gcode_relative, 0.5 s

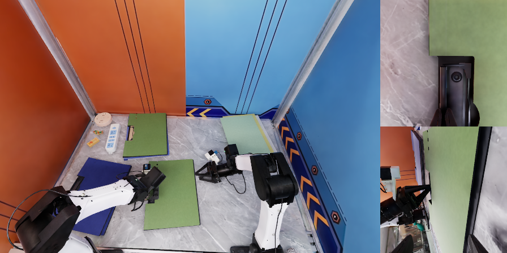R 313 -104 50, -6 94 -34, 2 -34 -94, 55. L 255 133 18, 37 6 -93, 6 -100 -4, 6. Camera -56 -40 835, 65 -2 -76, -2 -100 1

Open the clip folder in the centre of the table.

T1 G91 G1 X-2.0 Y11.9 Z-7.4 A0.0 B0.0 C0.0 S55.8
T2 G91 G1 X0.0 Y0.0 Z0.0 A0.0 B0.0 C0.0 S0.0
